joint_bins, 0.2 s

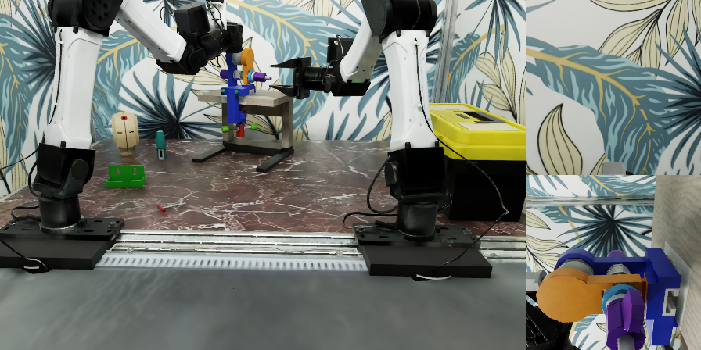R joints 13 112 66 47 -53 91, 466 -59 242, 41 91 1, -1 2 -100, 47. L joints -30 106 70 52 -6 2, 495 39 356, 88 -40 27, -41 -91 0, 14. Camera -658 -73 354, 95 4 -32, 4 -100 0

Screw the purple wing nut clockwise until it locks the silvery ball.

128 128 127 130 130 63 128 128 128 128 128 128 128 0
